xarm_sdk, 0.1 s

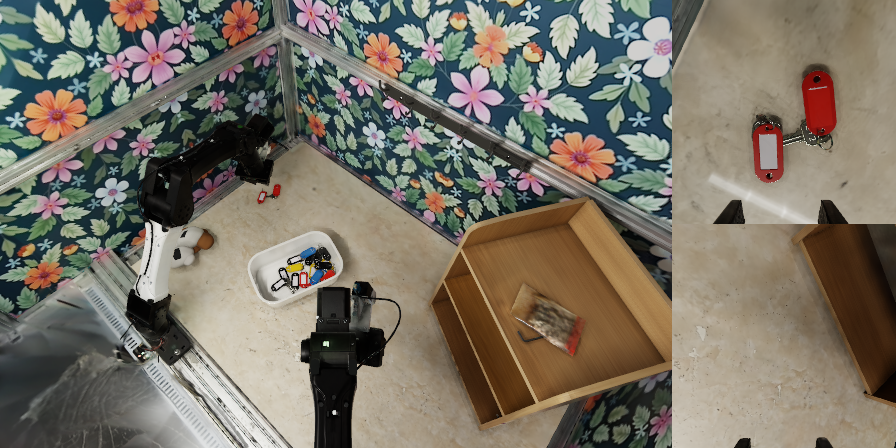R 292 -155 214, 55 -17 -82, 38 -82 43, 33. L 477 432 84, 19 9 -98, 52 -86 2, 34. Camera 60 -259 1010, 41 37 -83, 67 -74 0
right.set_servo_cartesian([292.3, -155.0, 214.4, 152.3, -22.9, 36.6])
right.set_gripper_position(301)
left.set_servo_cartesian([477.0, 432.2, 84.2, 178.9, -11.9, 31.4])
left.set_gripper_position(317)

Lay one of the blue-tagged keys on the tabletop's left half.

right.set_servo_cartesian([292.3, -155.0, 214.4, 152.2, -22.9, 36.6])
right.set_gripper_position(310)
left.set_servo_cartesian([450.0, 385.2, 144.1, 180.0, -12.8, 38.6])
left.set_gripper_position(322)
